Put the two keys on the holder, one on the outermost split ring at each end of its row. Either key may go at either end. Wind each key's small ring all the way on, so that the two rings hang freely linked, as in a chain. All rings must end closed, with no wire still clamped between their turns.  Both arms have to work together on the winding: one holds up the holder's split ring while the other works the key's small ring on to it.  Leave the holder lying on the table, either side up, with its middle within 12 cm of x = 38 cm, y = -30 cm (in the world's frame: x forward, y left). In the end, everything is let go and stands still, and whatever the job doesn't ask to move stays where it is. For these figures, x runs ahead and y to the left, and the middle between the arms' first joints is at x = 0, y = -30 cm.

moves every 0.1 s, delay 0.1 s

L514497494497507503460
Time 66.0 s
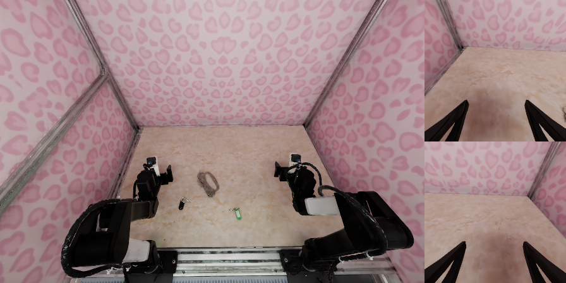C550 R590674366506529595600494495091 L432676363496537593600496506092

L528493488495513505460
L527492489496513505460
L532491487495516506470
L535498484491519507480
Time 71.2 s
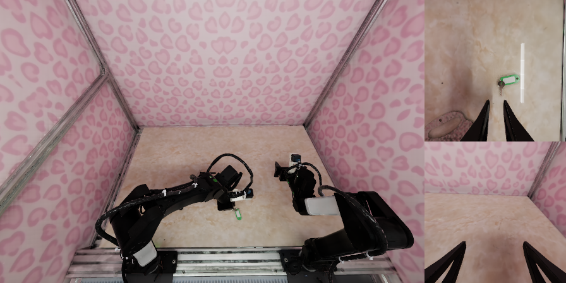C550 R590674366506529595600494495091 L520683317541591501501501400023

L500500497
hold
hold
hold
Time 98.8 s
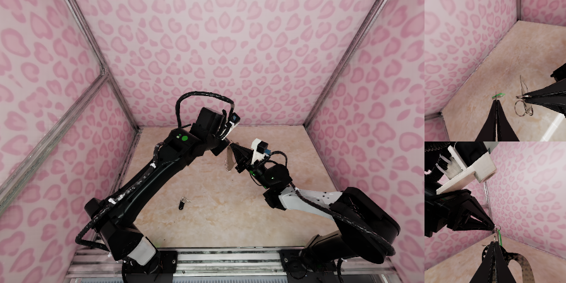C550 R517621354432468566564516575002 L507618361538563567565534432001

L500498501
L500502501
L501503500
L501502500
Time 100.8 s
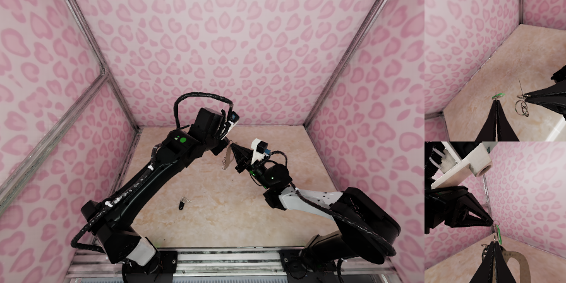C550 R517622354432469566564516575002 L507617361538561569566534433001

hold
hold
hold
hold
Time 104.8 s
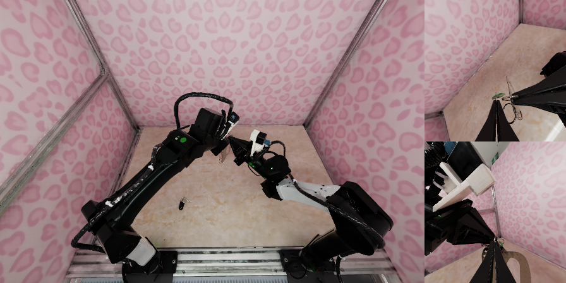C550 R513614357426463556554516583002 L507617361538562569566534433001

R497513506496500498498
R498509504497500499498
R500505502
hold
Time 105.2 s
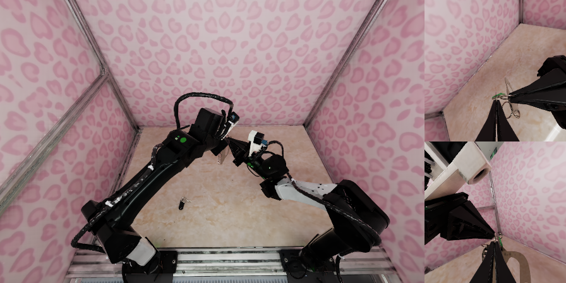C550 R512618358425467557554518582002 L507617361538562569566534433001

hold
hold
hold
hold
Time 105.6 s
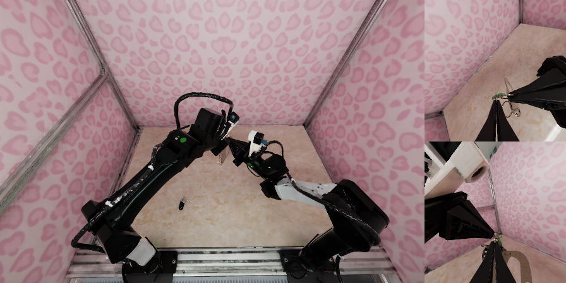C550 R512618358425467557554518582002 L507617361538562569566534433001

hold
hold
hold
hold
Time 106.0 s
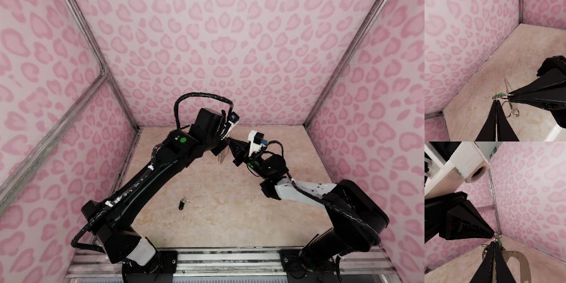C550 R512618358425467557554518582002 L507617361538562569566534433001

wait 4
R499499500
R498499501
R498500502
R497499503
R496499504
R496497504
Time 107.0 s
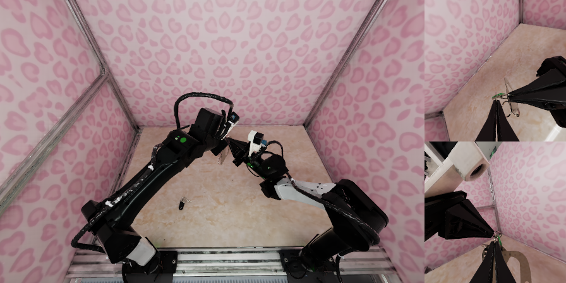C550 R512619359425467557554519582002 L507617361538562569566534433001

R496496503
R497495502
R498496501
R498496501
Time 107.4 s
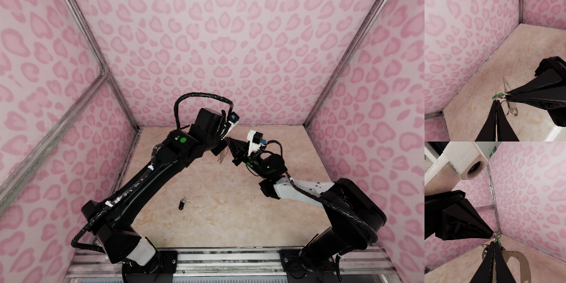C550 R512619359425467557554518582002 L507617361538562569566534433001

R498496501
R498497501
R498499501
hold
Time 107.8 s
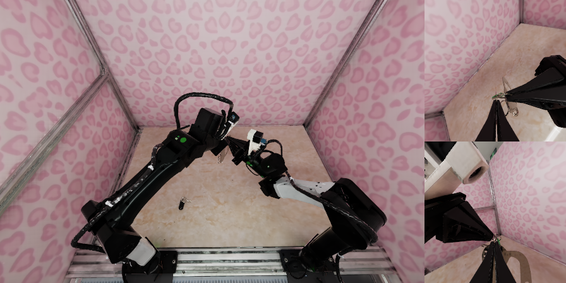C550 R512618359425466557554518582002 L507617361538562569566534433001

hold
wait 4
R498501499
R498501499
hold
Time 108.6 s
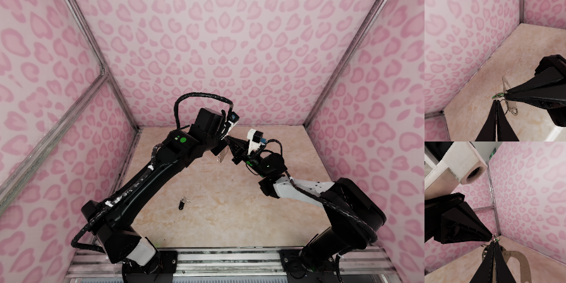C550 R512618360426466558555519582002 L507617361537562569566534434001

R499501499
R498500499
R499500499
R499500499
R499500499
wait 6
R498500498
R498499497
R498499497
R498499497
R499499497
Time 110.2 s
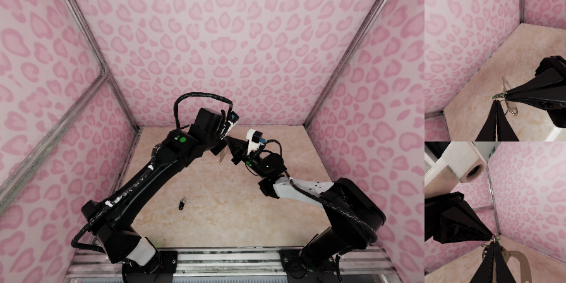C550 R511618360426467558555519581002 L506617361537562569567534434001

R499499497
R499499497
R499499497
R499499498
R499499498
R499499498
R499499498
R499499498
R499499498
R499499498
R500499498
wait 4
R501499498
R502500497
R502500497
R502500497
R502500498
R502500498
R502499499
R502499499
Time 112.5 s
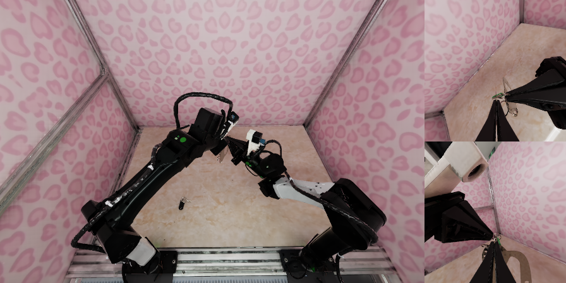C550 R511618359426467558555519581002 L507617361538562569566534433001

hold
hold
hold
R502500502
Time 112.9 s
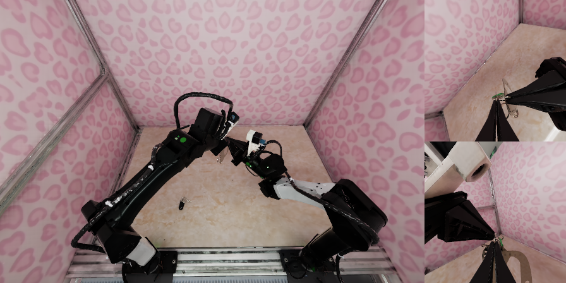C550 R511618358425467557554518582002 L507617361538562569566534433001

R502500502
R501500502
R501499502
R501499502
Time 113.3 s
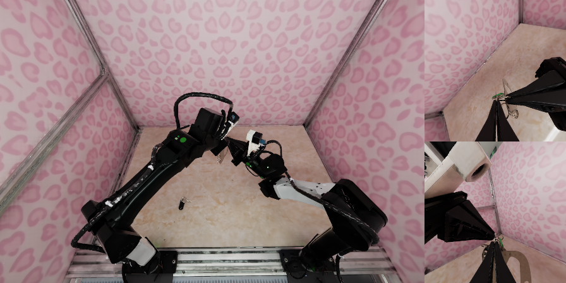C550 R511618358425467557554518582002 L507617361538562569566534433001

R501500502
R501500502
R501500502
hold
R501499502
hold
hold
hold
hold
hold
R501500502
R501500502
R501500502
R501500502
R501500502
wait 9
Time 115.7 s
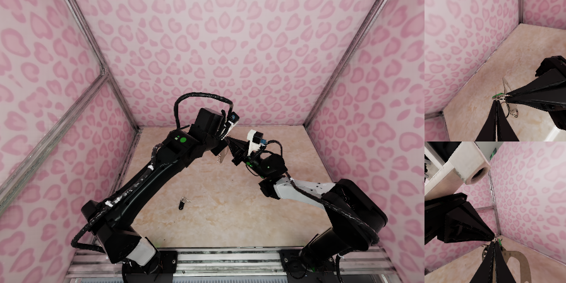C550 R512617359425466557554518582002 L507617361538562569566534433001

hold
R498502501
R498502500
R499502500
R499502500
R499502500
R499502500
R499502500
R499502500
R499502500
R499502500
R500502501
R500502501
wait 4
R500501501
R501501502
R501501502
R502500502
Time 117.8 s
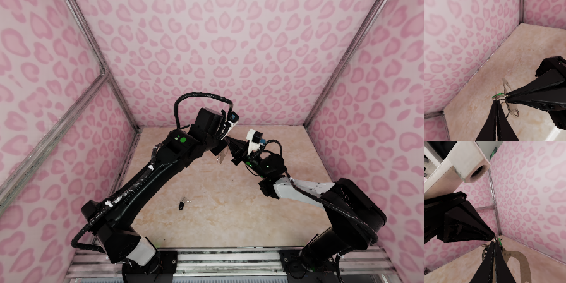C550 R511618359425467557554518582002 L507617361537562569566534433001

R502500502
R502499503
R502499503
R503498502
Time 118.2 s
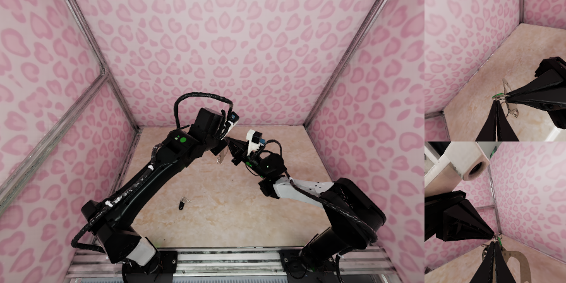C550 R511619360425468557554519582002 L507617361538562569566534433000

R502497501
R502497499
R501497499
R501497499
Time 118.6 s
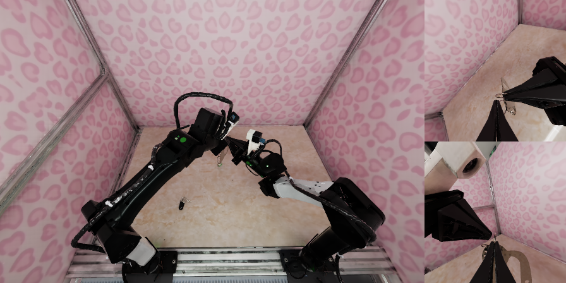C550 R511619360425468557554519582002 L507617361539562568566533433000

R501497499
R501497499
R501497499
R501497499
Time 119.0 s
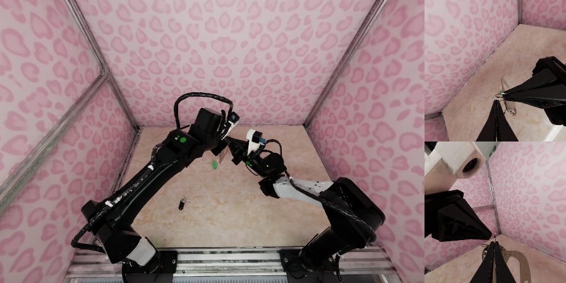C550 R512619360425468557554519582002 L507617361539562568566533433000

R501497499
R501497499
R501497499
R500498499
R500498499
R500498499
hold
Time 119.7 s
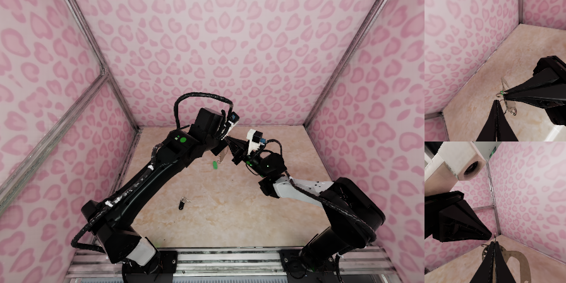C550 R512618360425467557554518582002 L507617361538562569566534433000

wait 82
R511505491 L500500500500500500522
R522509481 L500500500500500500522
R521510481 L500500500500500500514
R527508479 L495509505497493499500
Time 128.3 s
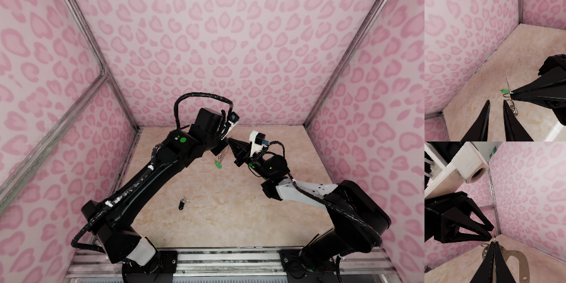C550 R516619356425468558555518582002 L507617361538562569566534433022

R530506478 L489518511494486497500
R525509482 L489518511494486497500
R527506481 L487526513492483496500
R529507479 L484529515491479495500
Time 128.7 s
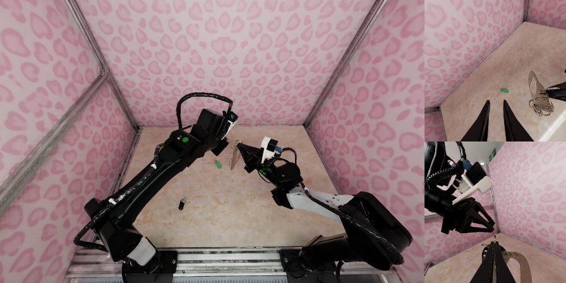C550 R524618351426466557555517582002 L506621362533564569572529438022

R525510483 L485524514493482496500
R527507481 L487527515493480496500
R528508479 L488530514492478495500
R523513483 L490525512493481496500
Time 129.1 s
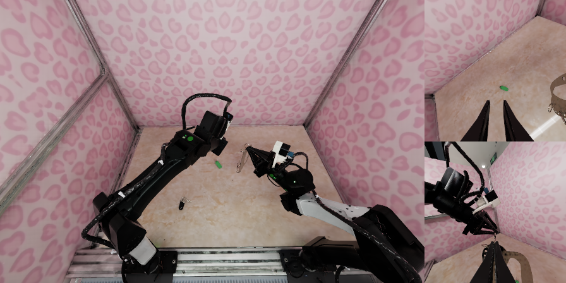C550 R534618345426465558556517581002 L504628366524568569583522449022

R512511489 L491529512492479496500
R501512495497498499499 L491530513492477495500
R499515499496498499499 L493533515491474494500
R499515499496499499499 L495533516491472494500
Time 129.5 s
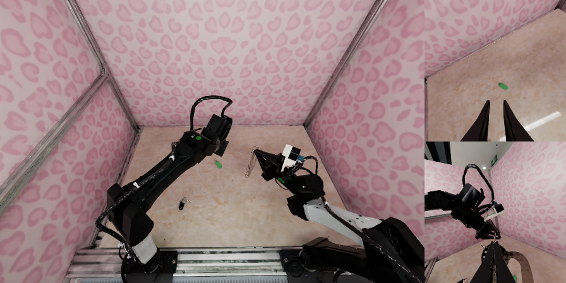C550 R537617343426464557555516582002 L503639370514574565592516463022

R499514500496499499499 L496530515492471494500
R499514500496499499499 L495530513492470494500
R499512500497500499499 L494531512492470494500
R499509501 L495532510491470494500
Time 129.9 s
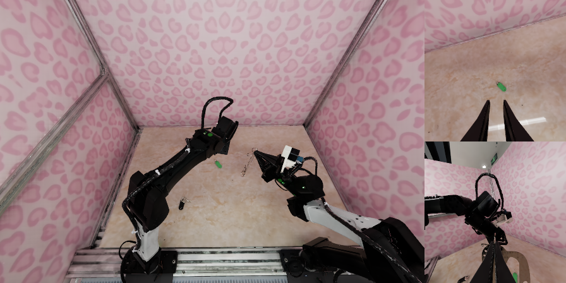C550 R537619342425465557554517582002 L504650375502580560599508487022

R500506502 L495534509491471495500
R501503502 L495535508490471495500
L493536506490471496500
L493537504489470496500
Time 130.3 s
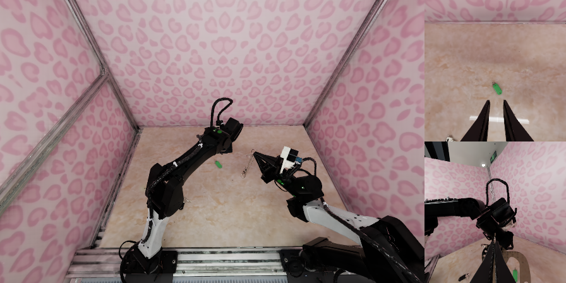C550 R537621342425467557554518582002 L506661379494585552599500511022

L491538502488471497500
L490539500488471497500
L487538497487472497500
L487535493487475497500
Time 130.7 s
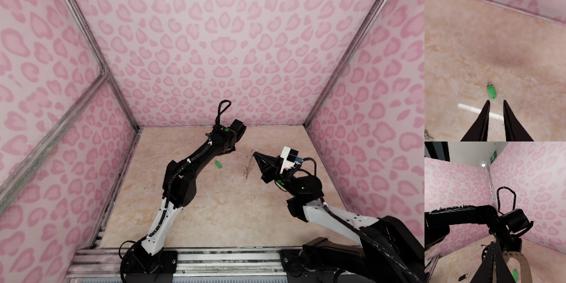C550 R537621342425466557554518582002 L508672383487590542593497536022

L488530490488478498500
L487521488490484500500
L488518487491487501500
L488516488491489501500
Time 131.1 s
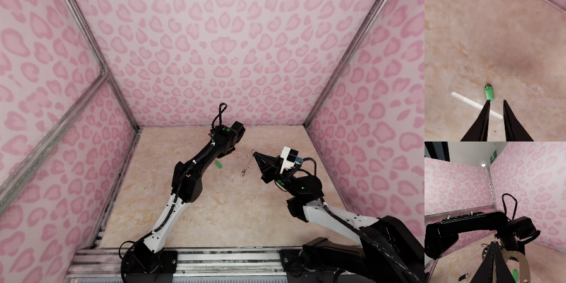C550 R537621342425467557554518582002 L507678383484593534586496550022

L489516491492489501500
L489518491492490501500
L487519488491490502500
L487518488490491502500
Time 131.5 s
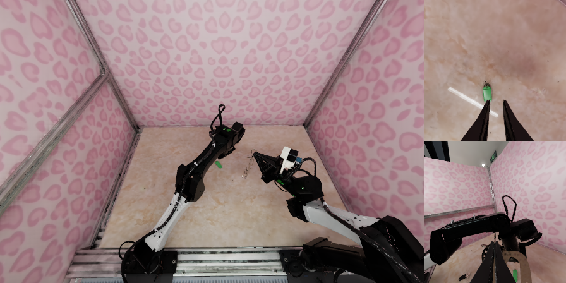C550 R537621342425467557554518582002 L508681383484594531582495557022

L488516490491491502500
L489513491492492502500
L489511491493494503500
L490508492493496503500
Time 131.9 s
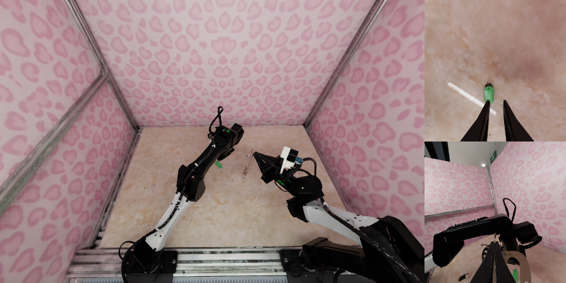C550 R537621342425466557554518582002 L507684383484595528579495561022

L491507493494496503500
L491507493494497503500
L490507493494497503500
L491506494494498503500
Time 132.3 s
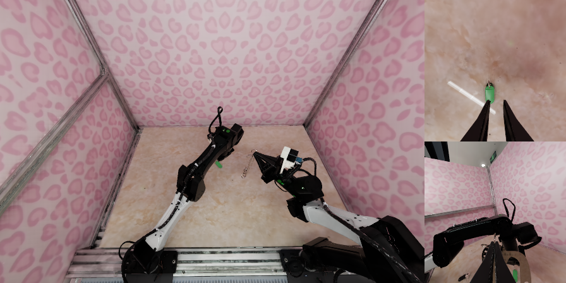C550 R537621342425466557555518582002 L506684382483595527578496562022

L494504496496498503500
L497501497497499502500
hold
hold
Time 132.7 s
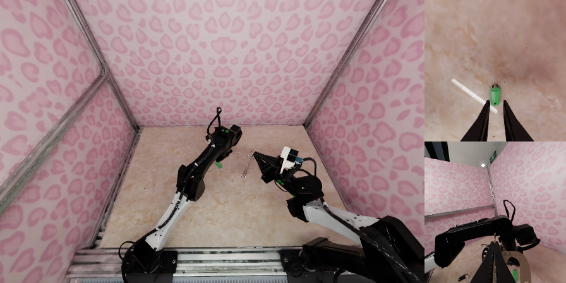C550 R537621342425466557555518582002 L504686381481595523577500564022

L502499500
hold
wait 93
L497504501498495494494
L494507503494490488494
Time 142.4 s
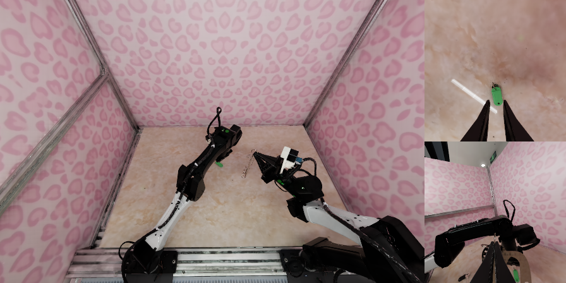C550 R537621342425466557555518582002 L504686381482596523576499564018

L496507502494491489495
L496506500497493490500
L501505498499497493500
L503508496498495490500
